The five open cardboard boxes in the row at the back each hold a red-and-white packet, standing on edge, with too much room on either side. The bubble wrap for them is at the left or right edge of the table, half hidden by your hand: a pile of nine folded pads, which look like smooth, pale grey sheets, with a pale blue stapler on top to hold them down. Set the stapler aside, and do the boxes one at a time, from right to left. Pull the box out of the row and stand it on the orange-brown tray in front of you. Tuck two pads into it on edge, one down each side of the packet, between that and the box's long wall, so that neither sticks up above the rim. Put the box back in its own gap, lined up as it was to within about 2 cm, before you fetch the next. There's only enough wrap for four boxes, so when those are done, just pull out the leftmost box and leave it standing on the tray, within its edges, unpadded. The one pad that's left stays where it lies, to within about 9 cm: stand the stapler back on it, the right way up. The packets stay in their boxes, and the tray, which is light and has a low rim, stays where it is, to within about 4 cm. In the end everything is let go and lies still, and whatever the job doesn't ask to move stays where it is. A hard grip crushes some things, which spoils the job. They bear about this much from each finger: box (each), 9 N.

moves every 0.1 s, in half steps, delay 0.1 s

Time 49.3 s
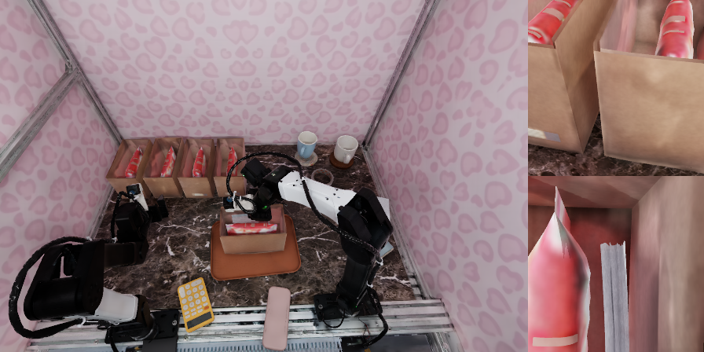C552 R492691359467594505491491599006 L401691374482544588598503519094

R503496507
R502490508
R503490507
R503490507
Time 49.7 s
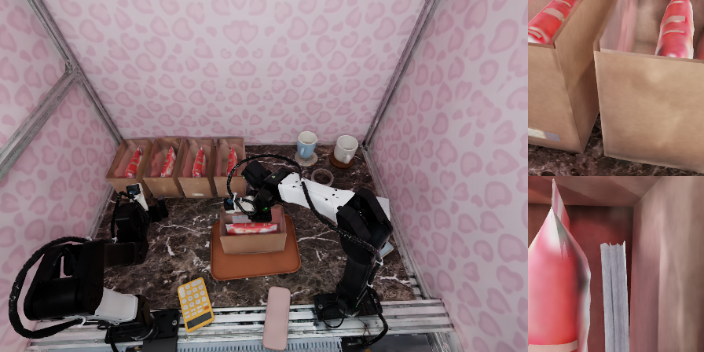C552 R492692359466594506491491599006 L401691374482544588598503519094

R504490505
R504490505
R504492505
R502492504
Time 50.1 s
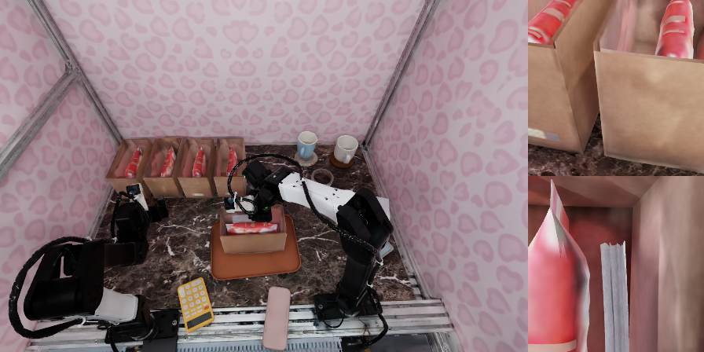C552 R492692359466594505492491599006 L401691374482544588598503519094

R502492501
R502492501
R500492500
R500496500
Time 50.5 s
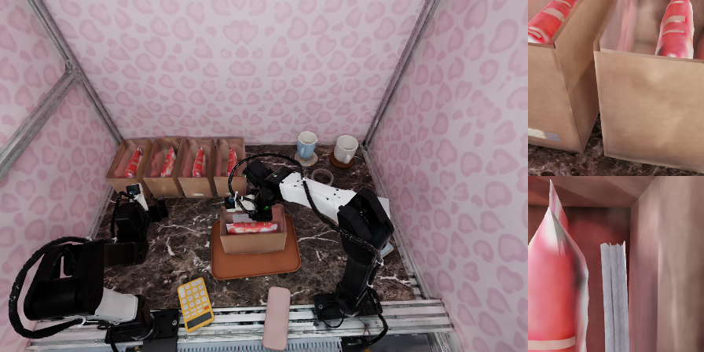C552 R492691360465593506492490599006 L401691374482544588598503519094

hold
hold
hold
R500502500500500500514
R500502500500500500508
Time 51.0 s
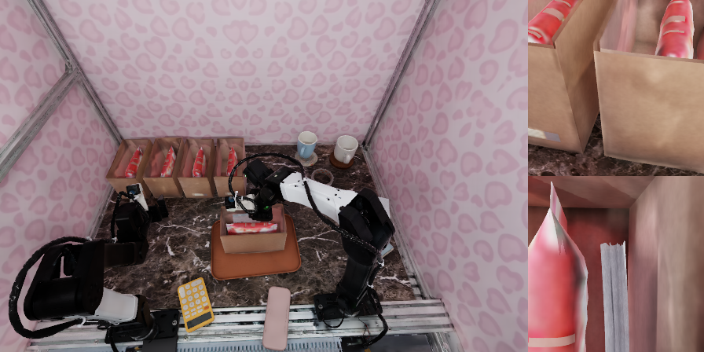C552 R492691360465593506492490599010 L401691374482544588598503519094

hold
hold
hold
hold
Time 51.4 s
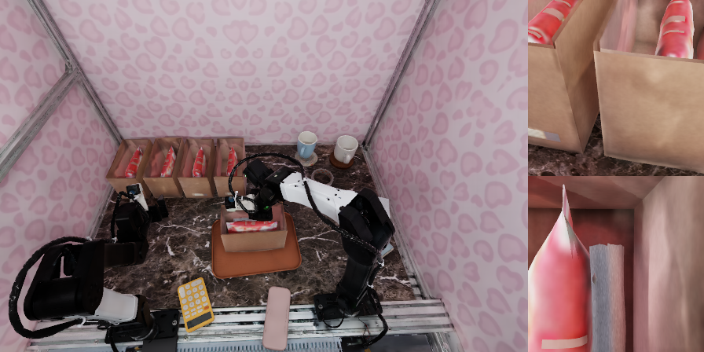C552 R492691360465593506492490599014 L401691374482544588598503519094

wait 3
R506490494496500495500
R510482487492500490500
R514446490490502489500
R511412497495506490500
R541402514501528491486
R575410523506548490486
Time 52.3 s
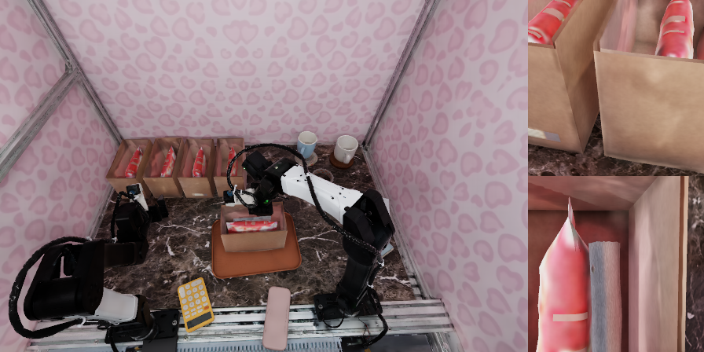C552 R492681361466594507493490599009 L401691374482544588598503519094

R628442525508574486500
R660458533511590486500
R678480528511598486500
R682494525508600484500
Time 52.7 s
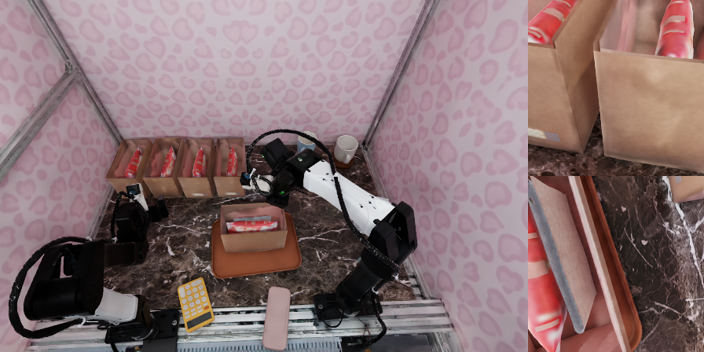C552 R513670365475594524525483595000 L401691374482544588598503519094

R678504528509602485500
R676506531511602486500
R675514533513604487500
R673518536517606487500
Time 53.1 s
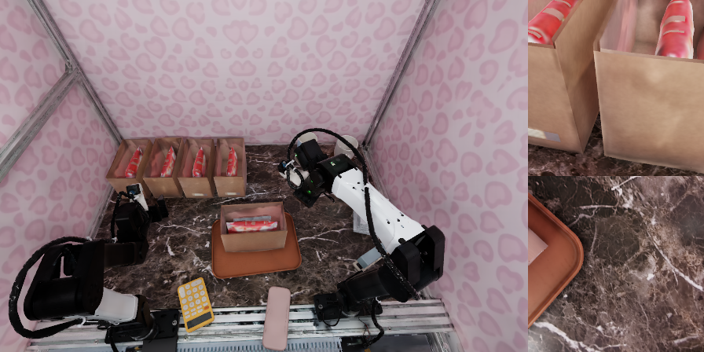C552 R543669367497593536567476570000 L401691374482544588598503519094

R666528536521608489500
R662534539523608489500
R657542535522606488500
R654546536522604488500
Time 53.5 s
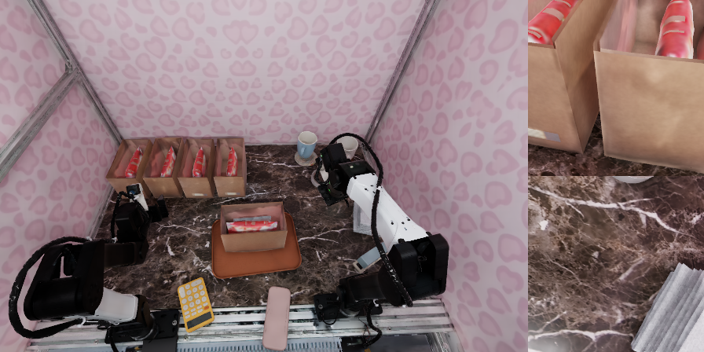C552 R572674368523590536591467524000 L401691374482544588598503519094

R635554529515592488500
R616554522510580487500
R579540516505554491500
R555528510502536492500
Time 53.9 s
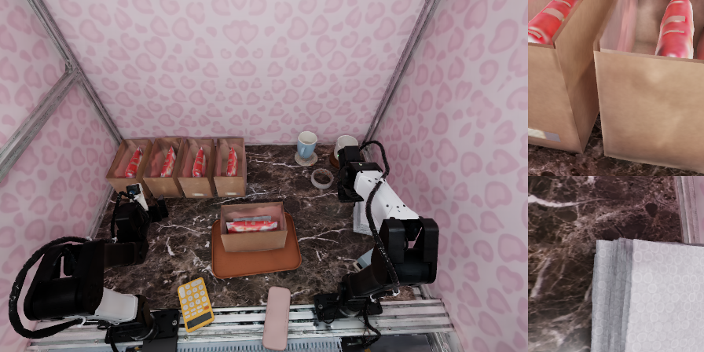C552 R592683368541588525591462482000 L401691374482544588598503519094

R531516507501520494500
R517508506500512496500
R511506505500508496500
R510506504499508494500
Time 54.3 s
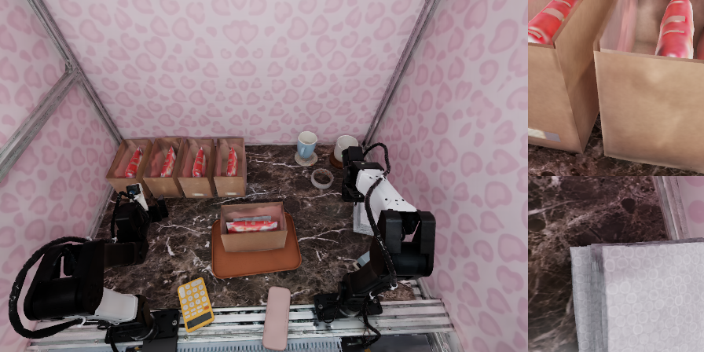C552 R596685368544587522588462473000 L401691374482544588598503519094

R510506504499508494500
R510506504499508494500
R507504504498504496500
R505498503
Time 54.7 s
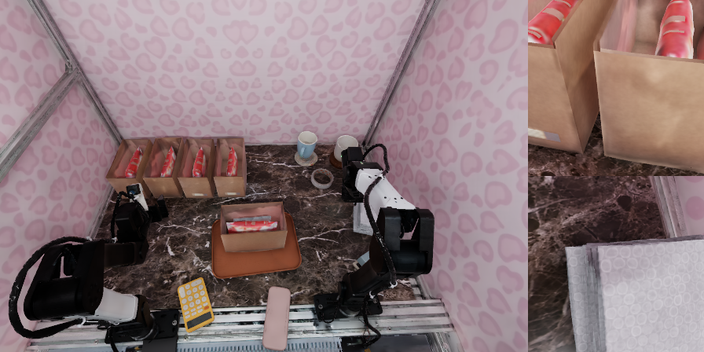C552 R596686368546587520587460471000 L401691374482544588598503519094

R504494505
R501492506
R502494504
R500498500
